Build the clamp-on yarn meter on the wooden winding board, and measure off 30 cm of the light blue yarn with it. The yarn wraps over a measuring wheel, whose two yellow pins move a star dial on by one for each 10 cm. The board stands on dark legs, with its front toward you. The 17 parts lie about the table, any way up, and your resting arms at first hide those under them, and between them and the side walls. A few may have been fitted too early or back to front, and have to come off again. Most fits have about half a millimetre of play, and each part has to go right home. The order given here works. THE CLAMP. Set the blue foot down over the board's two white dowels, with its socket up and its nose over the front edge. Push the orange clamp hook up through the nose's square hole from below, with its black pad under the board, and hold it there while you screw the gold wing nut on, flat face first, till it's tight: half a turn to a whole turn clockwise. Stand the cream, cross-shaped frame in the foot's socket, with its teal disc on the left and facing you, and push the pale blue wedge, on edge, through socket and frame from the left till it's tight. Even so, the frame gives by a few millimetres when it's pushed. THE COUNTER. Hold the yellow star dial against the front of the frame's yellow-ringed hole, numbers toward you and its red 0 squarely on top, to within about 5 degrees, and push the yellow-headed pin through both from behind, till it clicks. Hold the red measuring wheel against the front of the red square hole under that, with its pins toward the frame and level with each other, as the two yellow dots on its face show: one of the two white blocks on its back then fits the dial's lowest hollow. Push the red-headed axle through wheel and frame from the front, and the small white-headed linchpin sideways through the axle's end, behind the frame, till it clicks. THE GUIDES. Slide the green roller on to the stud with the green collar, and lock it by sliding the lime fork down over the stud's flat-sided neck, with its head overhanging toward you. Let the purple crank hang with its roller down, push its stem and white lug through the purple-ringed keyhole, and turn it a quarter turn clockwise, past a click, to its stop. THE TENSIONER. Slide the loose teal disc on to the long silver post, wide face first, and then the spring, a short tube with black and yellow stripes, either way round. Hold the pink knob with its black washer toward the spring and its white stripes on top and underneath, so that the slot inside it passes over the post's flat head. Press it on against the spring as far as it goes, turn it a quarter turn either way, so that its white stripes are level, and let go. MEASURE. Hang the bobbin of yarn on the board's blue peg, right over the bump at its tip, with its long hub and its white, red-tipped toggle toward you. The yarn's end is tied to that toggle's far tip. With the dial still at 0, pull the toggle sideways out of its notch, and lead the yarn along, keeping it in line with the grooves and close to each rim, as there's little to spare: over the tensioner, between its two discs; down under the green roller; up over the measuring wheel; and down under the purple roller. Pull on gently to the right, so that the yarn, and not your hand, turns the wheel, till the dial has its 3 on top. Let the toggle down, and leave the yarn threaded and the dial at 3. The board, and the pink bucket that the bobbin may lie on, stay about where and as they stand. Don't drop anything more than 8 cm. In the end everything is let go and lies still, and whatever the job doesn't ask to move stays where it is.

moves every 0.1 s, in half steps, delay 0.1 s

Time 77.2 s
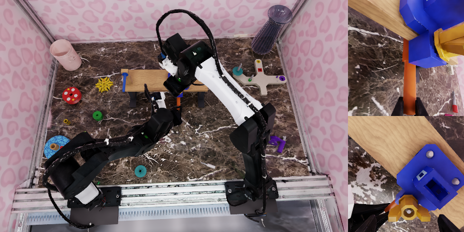C569 R501677348484597517571500571075 L502700336548548573572431499013

R499492502
R499492502
R499492502
R501492503
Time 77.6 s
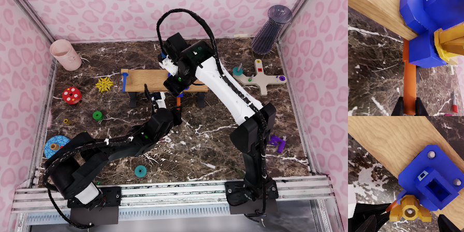C569 R500677348482597516571501571075 L502700336548548573572431499013

R501492503
R502492501
R502494501
R501496498
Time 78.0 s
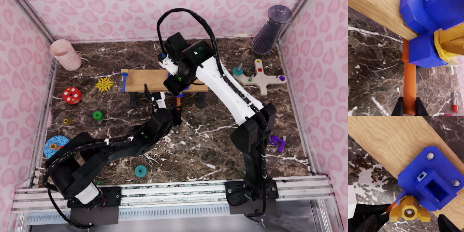C569 R500676349482597517571501571075 L502700336548548573572431499013

hold
hold
R501506498
R501506498
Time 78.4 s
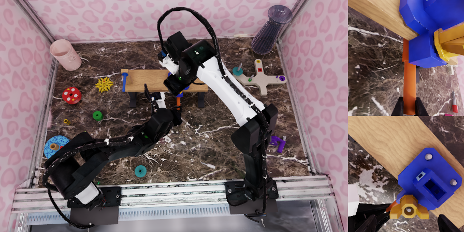C569 R500675349481597518571501570075 L502700336548548573572431499013

R501506498
R501506498
R502504501
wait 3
R499500502501500498486
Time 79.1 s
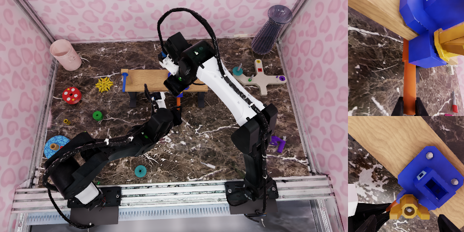C569 R501676349482597518571501570072 L502700336548548573572431499013

R499500502501500498486
R499500502500500500493
hold
hold
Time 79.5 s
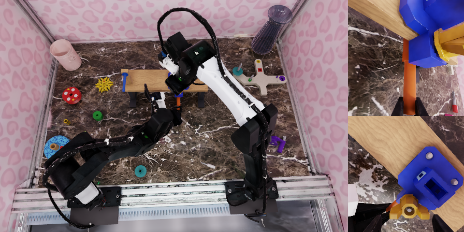C569 R501676349481597518571501570062 L502700336548548573572431499013

hold
R503512499501502498500
R504520500503504499500
R507526500503506499500
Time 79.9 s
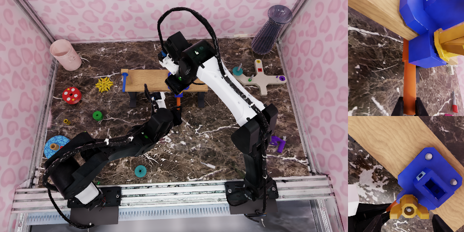C569 R501677349482597517571501570062 L502700336548548573572431499013

R509518501506506501500
R504498505509506505500
R500492507510504506500
R497494510509502505500
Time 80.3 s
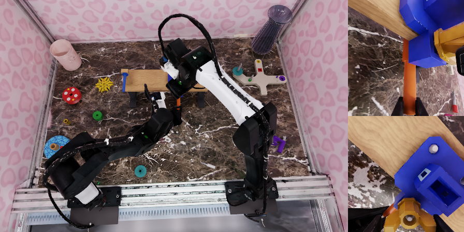C569 R501681348483597517573500568062 L502700336548548573572431499013

R499498506507502504500
R500498504
R502496501
R502492501
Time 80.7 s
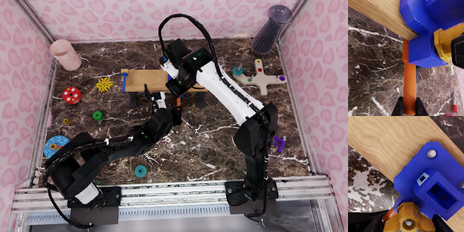C569 R501682349482597519573500568062 L502700336548548573572431499013

R503492499
R503492499504500500476
R503492499504500500476
R502492501502500501487
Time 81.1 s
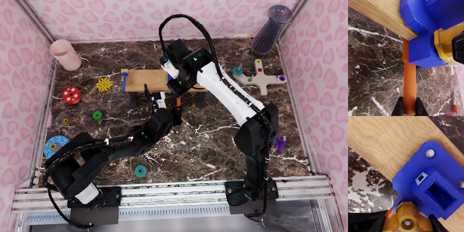C569 R501682349482596520574500568051 L502700336548548573572431499013

R502492501502500501487
R500492500502500501487
R500492500
R500494500
R500494500
R500494500
R500494500
R500494500
R500494500
R500494500
R500500500496508500490
R501506498492516498490
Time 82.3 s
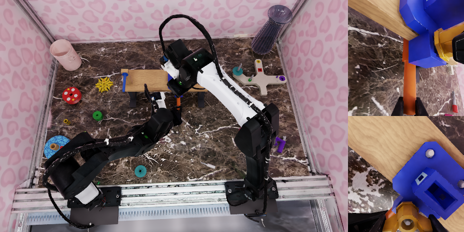C569 R501682349482596520575500567051 L502700336548548573572431499013

R501510498488520497490
R503510499490532497490
R502510501491544495490
R504518500491552495490
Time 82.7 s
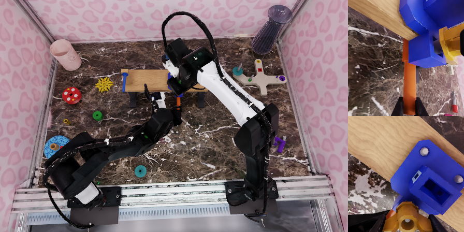C569 R501680349483596520582503557051 L502700336548548573572431499013

R504524500493558493490
R504532500492560490490
R503534502492562490490
R502538501492560490490
